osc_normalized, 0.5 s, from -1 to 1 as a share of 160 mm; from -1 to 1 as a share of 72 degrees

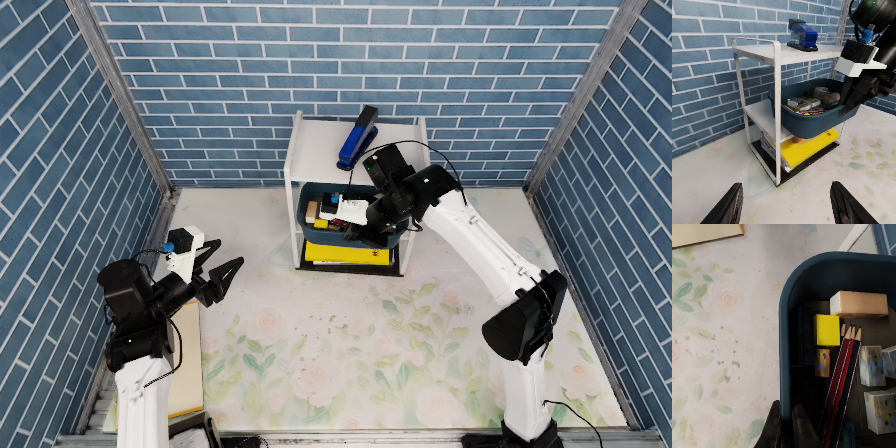R 374 22 246, 19 54 -82, 98 -10 16, 7. L 292 260 292, 76 -64 -10, -65 -76 1, 62. Camera -127 63 890, 64 -2 -77, -1 -100 1

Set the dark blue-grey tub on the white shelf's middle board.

[0.040, -0.009, -0.063, 0.003, -0.002, -0.002, 1.00, 0.000, 0.000, 0.000, 0.000, 0.000, 0.000, -0.35]
